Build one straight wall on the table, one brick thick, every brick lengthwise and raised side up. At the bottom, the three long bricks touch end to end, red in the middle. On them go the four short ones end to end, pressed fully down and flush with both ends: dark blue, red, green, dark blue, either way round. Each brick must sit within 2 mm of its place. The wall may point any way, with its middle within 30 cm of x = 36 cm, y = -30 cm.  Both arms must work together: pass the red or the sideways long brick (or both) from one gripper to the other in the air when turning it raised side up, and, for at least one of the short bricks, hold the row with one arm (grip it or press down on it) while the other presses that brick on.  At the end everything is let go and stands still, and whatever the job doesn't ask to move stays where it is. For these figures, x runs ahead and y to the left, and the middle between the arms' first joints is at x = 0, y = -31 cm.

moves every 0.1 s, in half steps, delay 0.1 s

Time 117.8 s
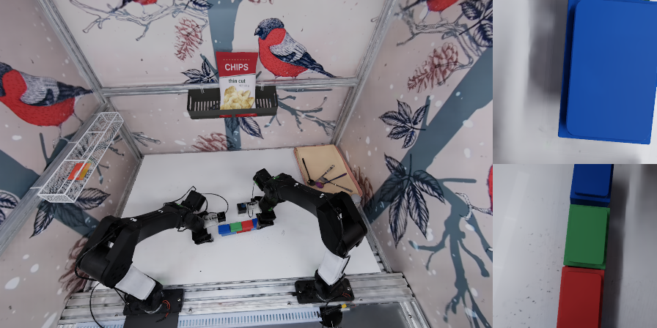C549 R506702347462592488475502597073 L458715338537593509524500403071

R474524507503510497500 L487502488497510497500
R487550509504506499500 L496502490497508497500
R494566505 L499504490497506497500
R497572500 L501504492
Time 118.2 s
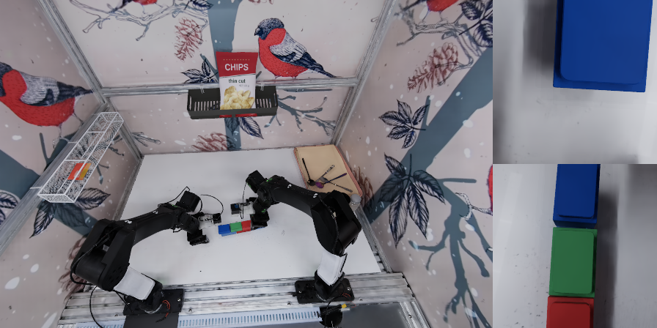C549 R502705347463593490480502598073 L455715338537592508522500402071

R496560501 L501504492
R493550504 L500502494
R493538504 L500502494
R494532500
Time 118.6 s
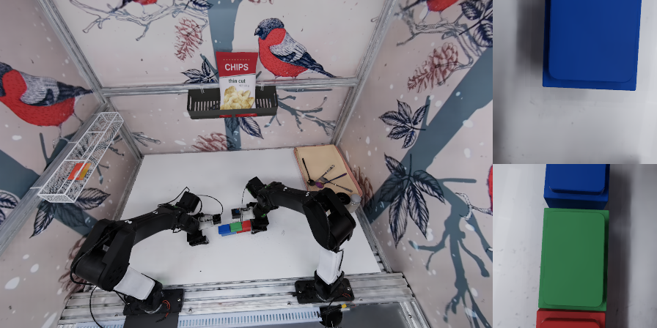C549 R503713347464593490480503598073 L455715337538592508520500402071

R496524498
R497518497
R500514494
R502514493
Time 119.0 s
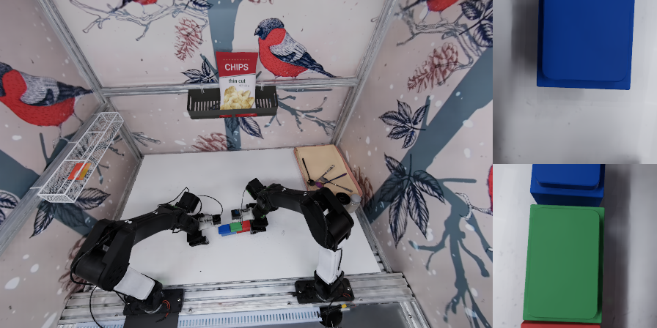C549 R502716348463593492480501598073 L455715336539592507520499402071

R502514490
R502510493
R499504496
hold
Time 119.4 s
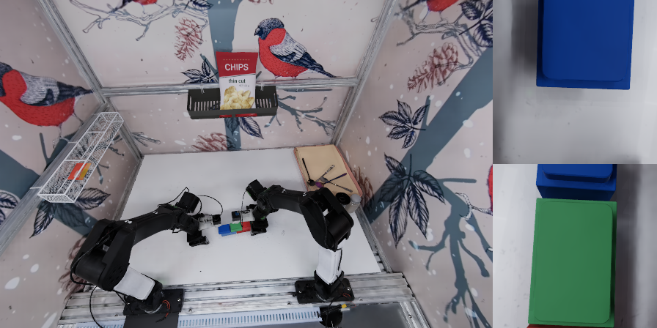C549 R502717347464593492480501598073 L455715336539592507520499402071

hold
hold
hold
hold
R500500500500500500460 L498500501500500500460
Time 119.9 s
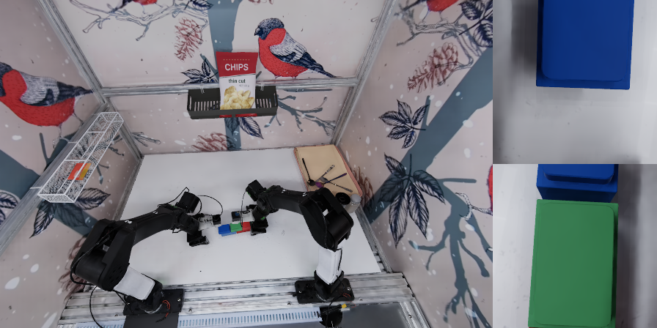C549 R502717347464593492480501598073 L455715336539592507520499402071

R500500500500500500460 L498500501500500500460
R500500500500500500473 L500500500500500500463
R500500500500500500494 L500500500500500500484
L500500500500500500491
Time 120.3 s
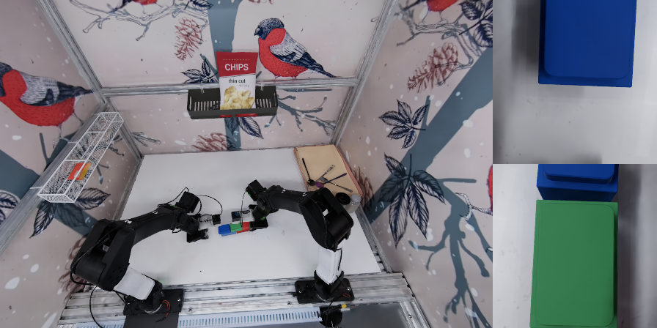C549 R502717347464593492480501598032 L455716337539592507520499402021

hold
hold
R500500500500500500507
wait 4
R500500500500500500540
R500500500500500500540
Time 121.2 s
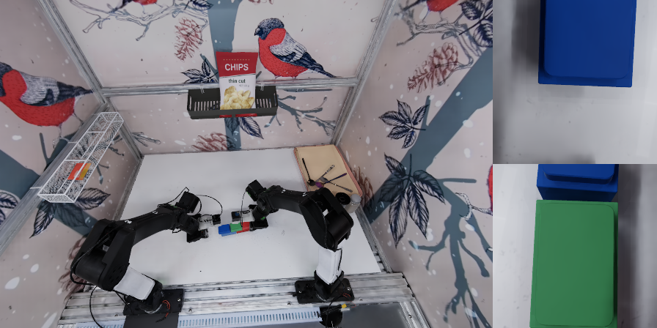C549 R502717347464593492480501598040 L455716336539592507520499402016

R500500500500500500531
R500500500500500500509
R500500500500500500505
hold
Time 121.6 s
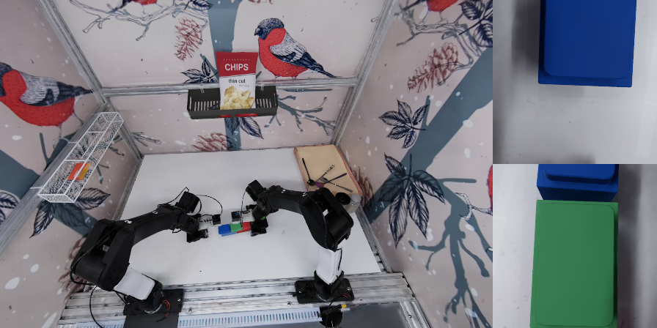C549 R502717347464593492480501598079 L455716336539592507520499402016

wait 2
R500494500
R500490500
R500472500
R497456503
R498432504500502500500 L504500502
R495408510 L510500502
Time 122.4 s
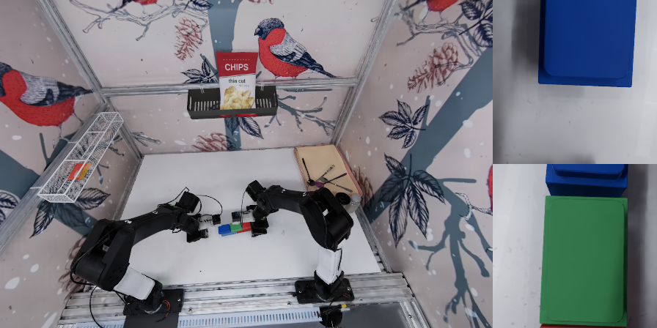C549 R503717346465593490480503598079 L455716336539592507520499402016

R501400510500516500500 L520502504
R508404506496528495500 L531502508
R521426503485552486500 L542504512500500503500
R530442501480572480500 L548504519
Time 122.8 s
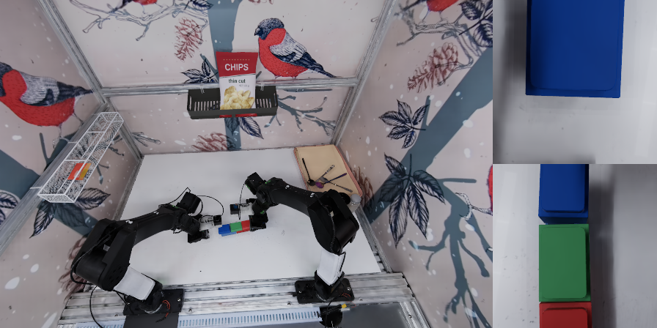C549 R502706348465593492487504599079 L457716335539592505519498402016

R538456504476594473500 L548500528
R542462506477610470500 L543498529505494503500
R545462512481620469500 L536498527505494503500
R546464510485626468500 L532500525505494503500
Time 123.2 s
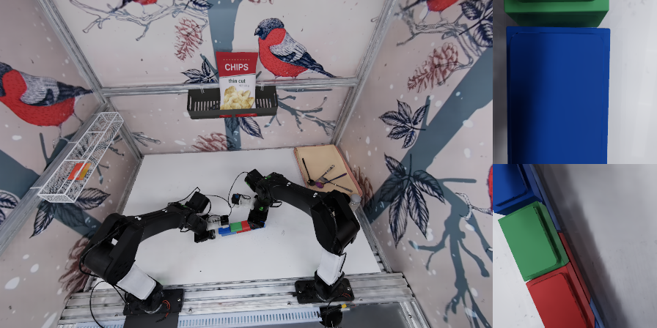C549 R507702347474596492524514596079 L463716336538592503517496402016

R547468512489628469500 L529500525504494502500
R546468513494628468500 L528500526506496500500
R540470513498614473500 L529498525506496500500
R536470514502600477500 L529498525507496502500
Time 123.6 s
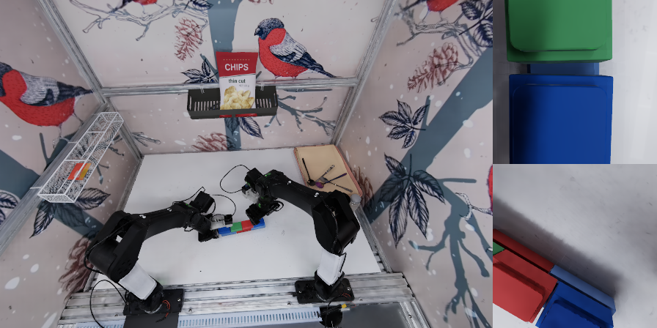C549 R514700348489599496580511559079 L467717337538592503518496402016

R528476511504576483500 L531498524507496502500
R521480509504556486500 L528500523507496502500
R513480510505534490500 L522500523506496500500
R506480510506520495500 L520500523506496500500
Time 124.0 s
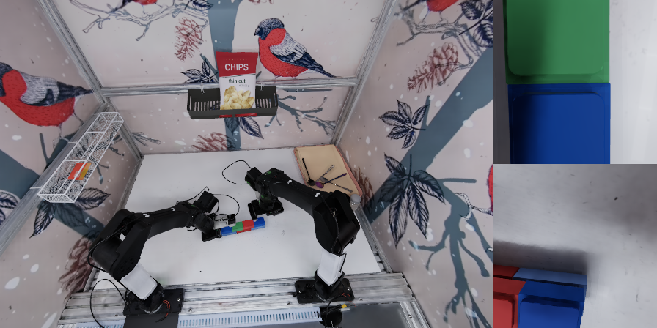C549 R517699348496600498596504526079 L470717337538593503518496402016

R504484510506510498500 L515498524506496500500
R502484509504506499500 L515498521507496502500
R502484509 L514498519507498502500
R502486509 L514498519507498502500
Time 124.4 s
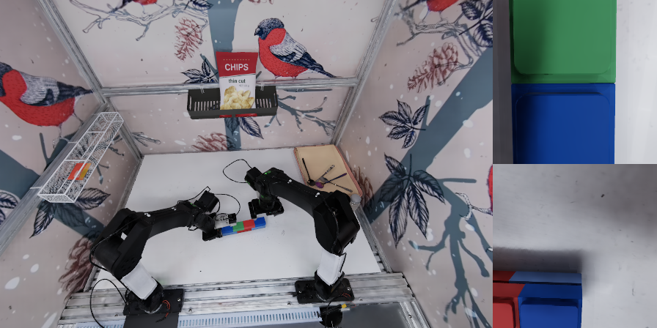C549 R518698348497600498598503520079 L470717337538593504519496402016

R502486509 L513498521506498500500
R501490507 L510498518
R501494504 L505498512
R501496502 L502500506
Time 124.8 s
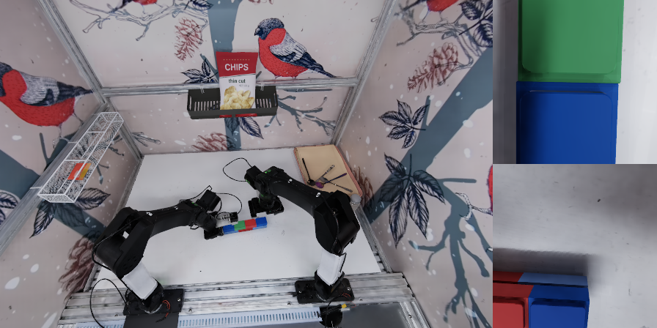C549 R518697349498600500598502520079 L471717340537593506520498402016

hold
hold
hold
hold
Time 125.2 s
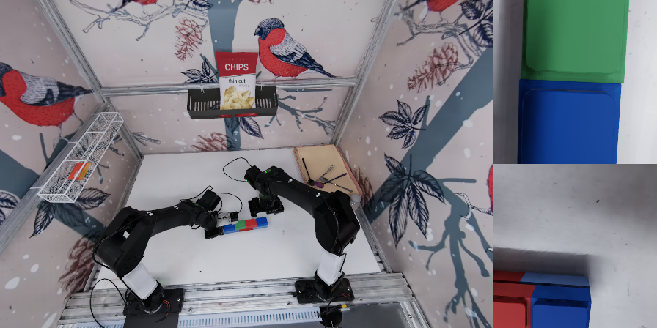C549 R518697349498600500598502520079 L472717340537593506520499402016

hold
R500498500500500500460 L496498498500500500540
R500498500500500500460 L492498497500500500540
R500498500500500500460 L479486497499500498537
R500498500501500502460 L466474495499502498517
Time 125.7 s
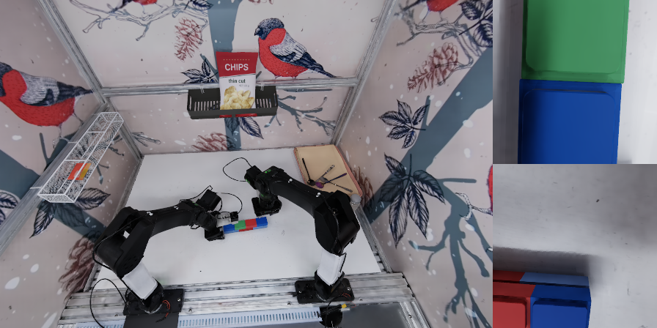C549 R518697349498600500598502520040 L472717340537593506520499402055

R494500500501500502468 L444454490496504493509
R489500499501500502492 L426434487497508487500
R466506495500502500500 L412426481495512476500
R442510491500504500500 L406430470494516468500
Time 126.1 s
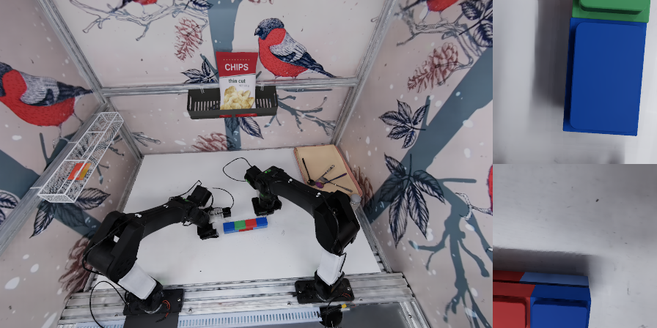C549 R518696349498600500598502519000 L463711343540591508522499403071

R424522489 L409460459497518460500
R420540484497508497500 L418488454503520455500
R446550489496508495500 L443514449507520457500
R465552496497508497500 L464526452510518460500
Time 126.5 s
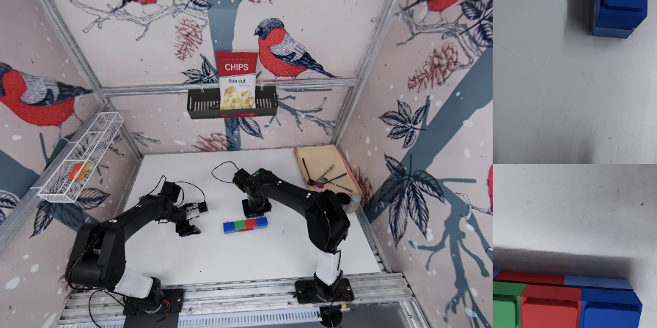C549 R507698346498600501598502519000 L446706343553584510523497403071

R484546503500506500500 L488522465512516468500
R491546505 L500520476512514474500
R497550500 L507512483508510482500
R500552497 L510504484505508485500
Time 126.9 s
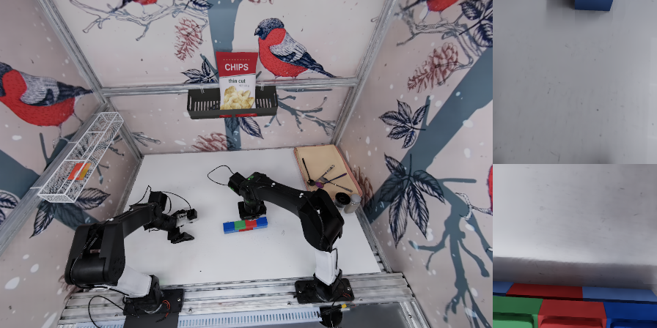C549 R504701347497600502599503517000 L441710339563577511518498402071

R500566497 L510500484502506487500
R502582496496500495500 L508500482499504490500
R502594496496500495500 L507500481496502490500
R500596497 L506502479495502491500
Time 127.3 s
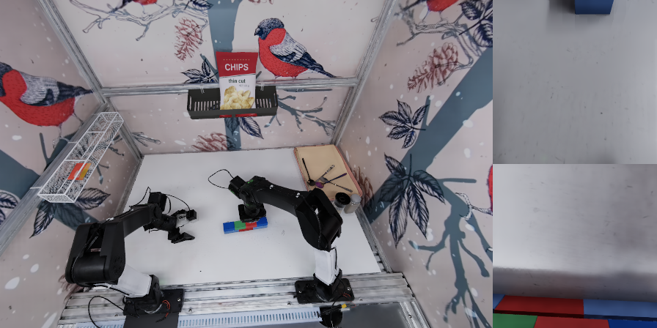C549 R504707347497600502599503516000 L441710340564576512516501401071

R502600496496500495500 L506500482496502493500
R502614496495500497500 L504500486496502495500
R502614496493500495500 L504500489
R500612494492500494500 L502500493
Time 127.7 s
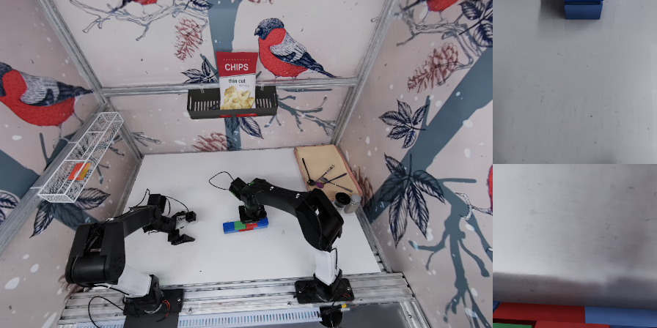C549 R504708347495600504599504516000 L442710338567573511515500401071

R500574494491500492500 L500500494
R500536494492500494500
R502510496491500492500
R502482493491500492500
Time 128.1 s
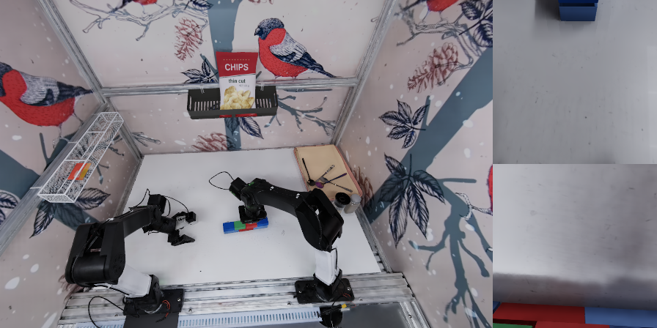C549 R504708347496600503599504516000 L442710337567573510515499401071

R502466493492500494500
R503456492493500495500
R502466487493500495500
R498470486493500495500
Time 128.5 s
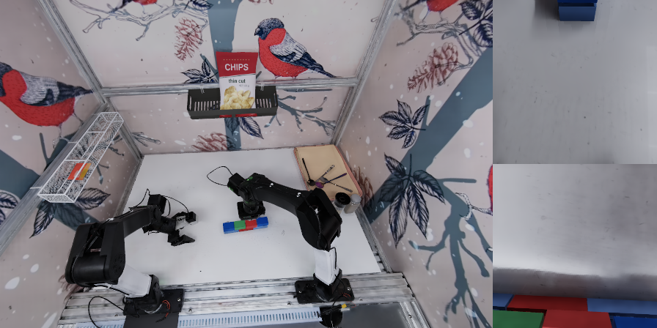C549 R503702348497600502599503516000 L442710337567573509515499401071

R478482484495500497500
R460492481
R444510477
R439530476493500495500
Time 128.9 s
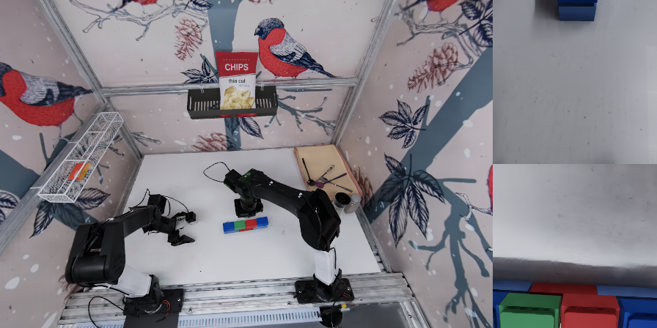C549 R499697347496600503599504516000 L442710337567573509515499401071

R457546481493502492500
R477550486493502492500
R492548494496502495500
R493548498
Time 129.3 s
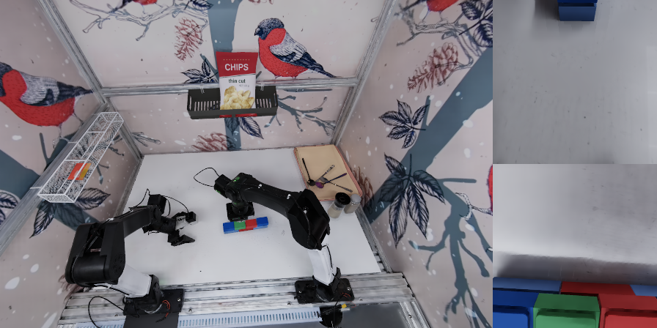C549 R493700344498600501599502517000 L442710337567573509515499401071

R496552498
R499556496
R500574494496500495500
R500590494496500495500
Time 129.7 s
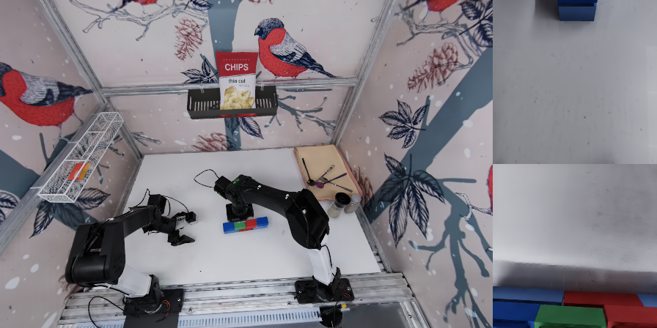C549 R492703345496600502599503516000 L442710337567573509515499401071

R500604494496500495500
R497608497
R500620494496500495500
R500640494495500494500
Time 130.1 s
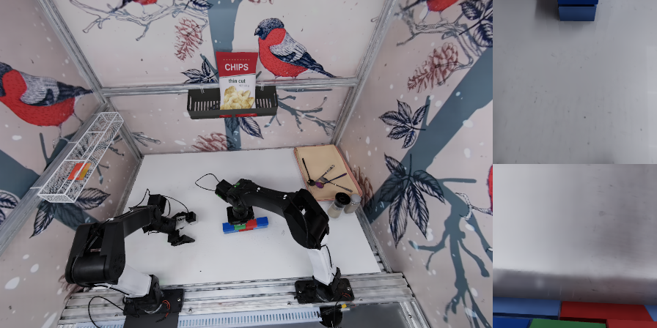C549 R492707345495600503599504516000 L442710337567573509515499401071

R502638496492500491500
R506636492490500488500
R508588491490500488500
R512548490490498485500
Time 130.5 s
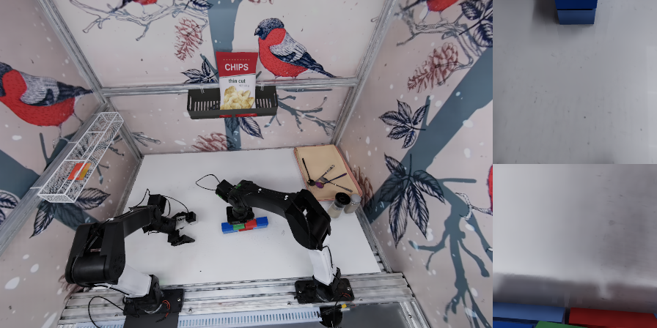C549 R490708346492600505598507516000 L442710337567573509515499401071

R514518488488498484500
R514488488490498485500
R514472488491500487500
R512462490494498490500
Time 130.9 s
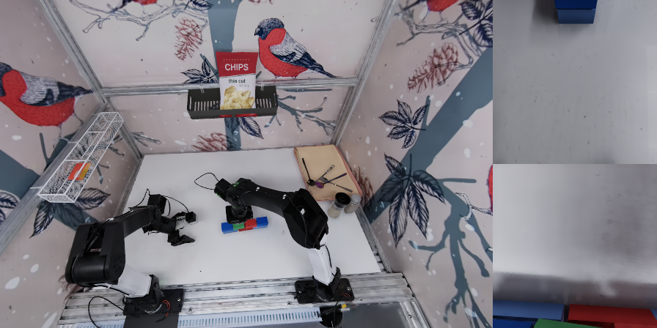C549 R490707346494600503599505516000 L442710337567573509515499401071

R505468488495498491500
R502476487493498492500
R481488484495498494500
R463500482495500494500
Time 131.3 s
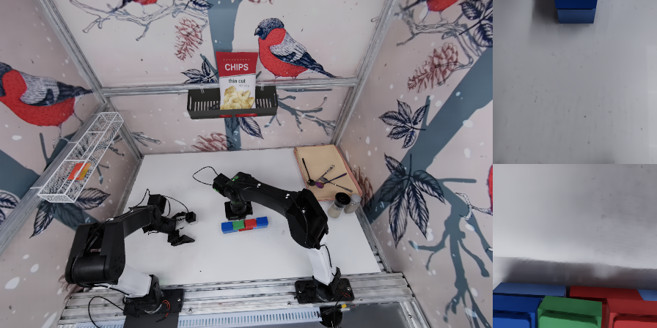C549 R490698346495600502599504516000 L442710337567573509515499401071

R448520479493500492500
R441538477494500490500
R462550483494500490500
R481554487495502491500
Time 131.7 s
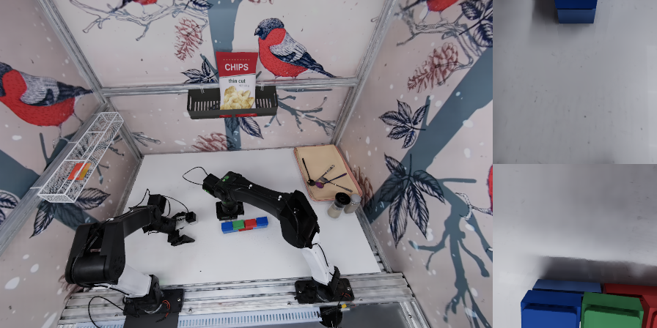C549 R481698344495600502598504517000 L442710337567573509515499401071

R498552491496502493500
R500552497
R502558496498500494500
R502558496498500494500
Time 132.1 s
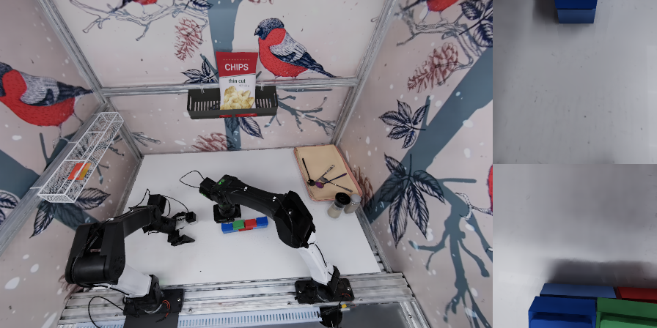C549 R480701343496600501599504516000 L442710337567573509515499401071

R502578496498500494500
R500598497498500494500
R500616497498500494500
R499622498
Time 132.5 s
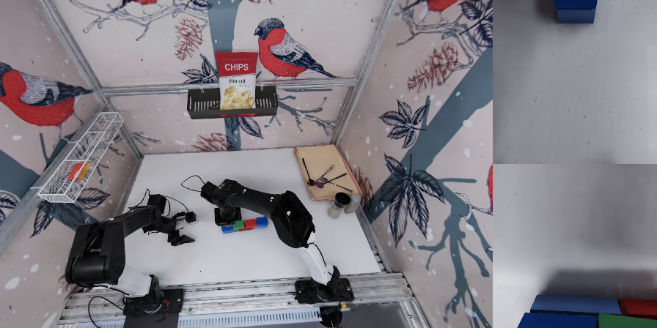C549 R480707343497600501599503516000 L442710337567573509515499401071

R500636497498498494500
R500656497496498493500
R500656497494500490500
R500654497494500490500
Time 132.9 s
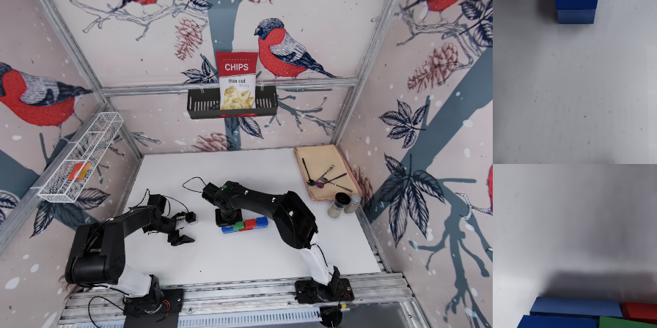C549 R480707343494600503599506516000 L442710337567573509515499401071

R499648498492498488500
R499648498492500488500
R499648498492500488500
R499648498492500488500
R499648498492500488500
R499648498492498488500
R499648498492498488500
R499648498492500488500
R499640498492500488500
R499632498492498488500
R499608498492498488500
R499584498492500488500
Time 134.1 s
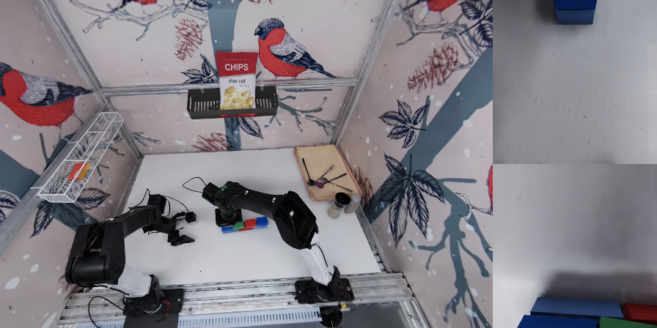C549 R480707343493600504599506516000 L442710337567573509515499401071

R502556496491500487500
R503520495491498487500
R505490493492498488500
R509460492494498490500
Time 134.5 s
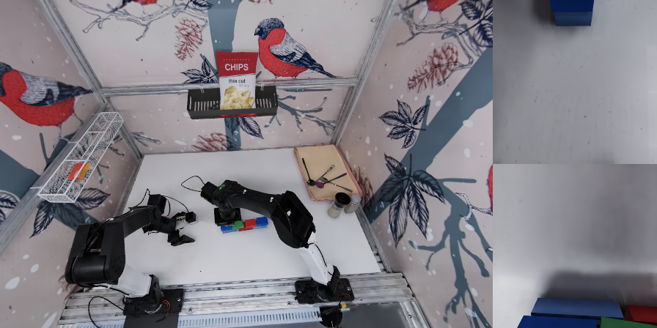C549 R479707344495600502599505516000 L442710337567573509515499401071

R527450495495498491500 L507498502
R544452496495498491500 L514496504
R581470502495498491500 L532494509
R604472511496498495500 L549490514502498499500
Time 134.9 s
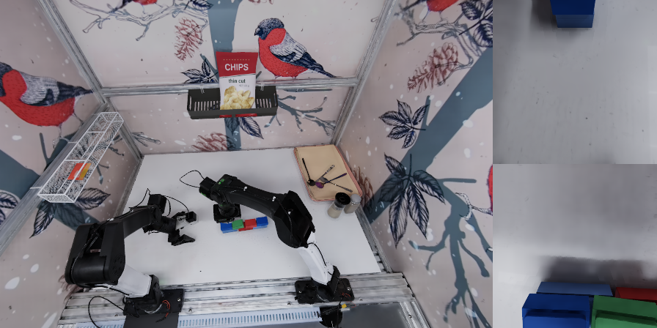C549 R481700344497600501599503516000 L443710337567573510515499401071

R633488517 L569490519502498496500
R642504520 L582490524500494494500
R623516518500492500500 L589500526499492493500
R600520514501488502500 L589510526499490490500
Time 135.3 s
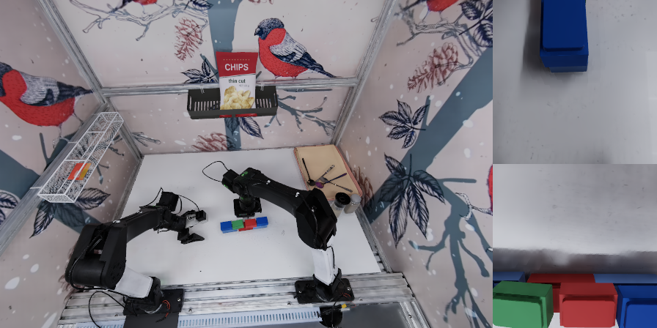C549 R503696346500600499599501511000 L454708338569572508512500401071

R561518513503486503500 L580524526499490490500
R538516507503486503500 L575536525498490489500
R515512503503488503500 L569534528501490489500
R506510500501490502500 L563528527504492486500
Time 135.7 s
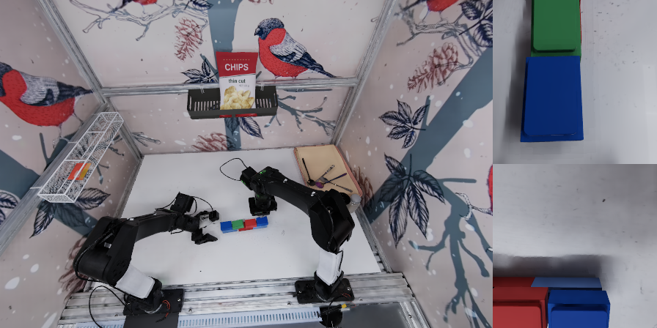C549 R515698349499600500599501512000 L467712339572569507512497401071

R502508499501492502500 L555516530505492488500
R502508499500494500500 L545512527506494489500
R503508497 L534506524505494490500
R502508496 L524506519505496493500
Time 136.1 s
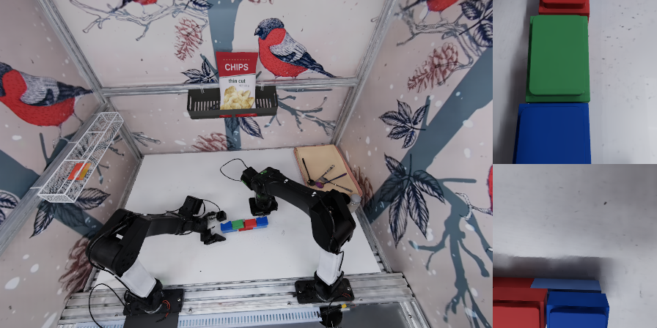C549 R515698349498600500599502514000 L474715341575566509514498401071

R502506496 L515506514
R502504499 L509508508
L507508505
L505510503
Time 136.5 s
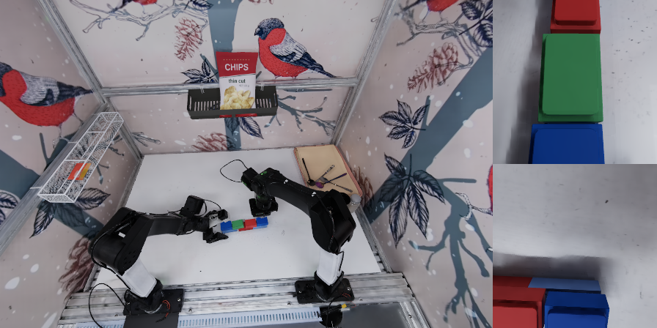C549 R515699348499600500599501516000 L476714342576564511515499401071

L505510503
L504510502
L503504503
hold
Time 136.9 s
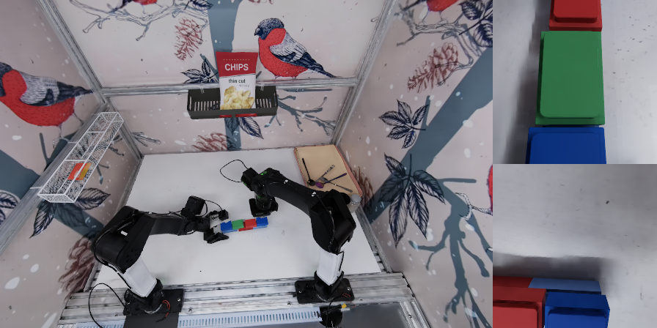C549 R515699349499600500599501516000 L477716342576564511516499401071

hold
hold
hold
L500500503500500500460
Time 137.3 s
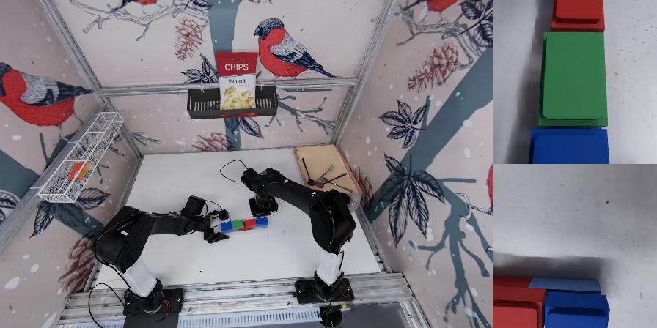C549 R515699349499600500599501516000 L477716343576564512516499401071

L500500506500500500460
R503508500 L498500504500500500470
R504514502 L500498506500500500490
R504524502 L500498506500500500492
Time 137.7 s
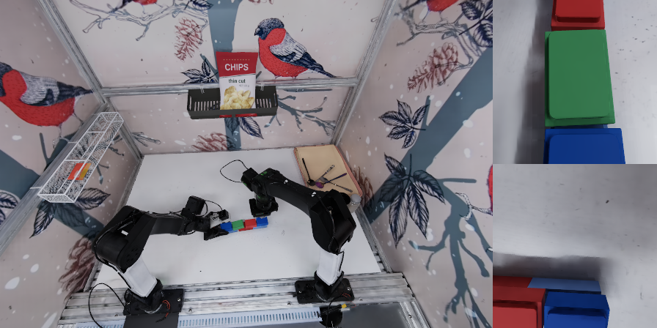C549 R515699348499600500599501516000 L477716343576564511516499401032

R502528506 L500498506500500500492
R501530507 L498498504500500500492
R497530508 L498498504
R497532508
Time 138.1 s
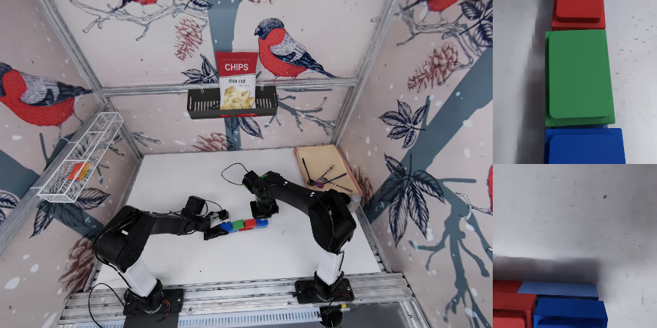C549 R516703348499600500599501516000 L477716343576564511516499401032

R495532507
R497546505
R497558505
R497570505
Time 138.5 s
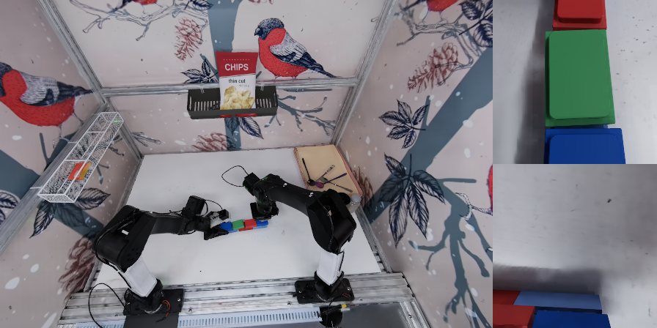C549 R516706348498600501599502516000 L477716343576564511516498401032

R497578505
R498594504
R498608504
R498608504493500495500
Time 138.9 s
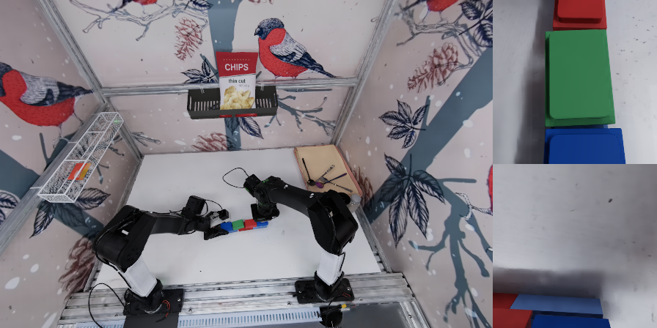C549 R516707348496600503599503516000 L477716343576564511516498401032

R497602505493500495500
R494598508495500494500
R494598508495500494500
R495598507493500495500
R498600507493502495500
R495600507493500495500
R495598507495500494500
R495598510495500494500
R495598510495500494500
R497590508493500495500 L501500502500500500540
R495584507493500495500 L500500500500500500540
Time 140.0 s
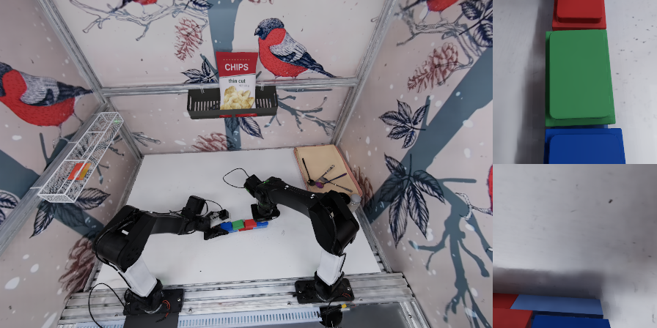C549 R516707348496600503599504516000 L477716343576564511516498401039

R495560507493500495500 L501500502500500500526
R495538507493500495500
R495506507492500494500 L496496501
R497478505492500494500 L489496499500500503500
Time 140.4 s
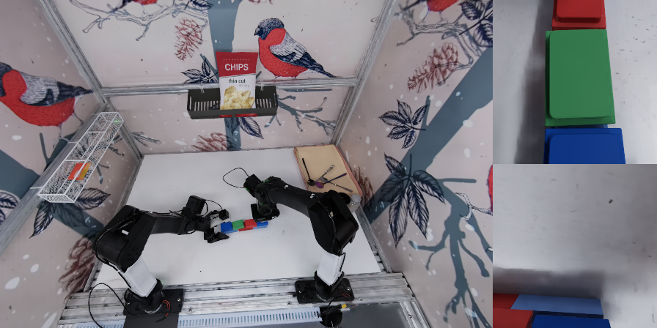C549 R516707348496600503599503516000 L477716343576564511516498401071

R491450505495500494500 L473488497500500506500
R487422500 L462480496499500508500
R474410494496500495500 L451456495500500513500
R461408486493500495500 L442438491500500518500
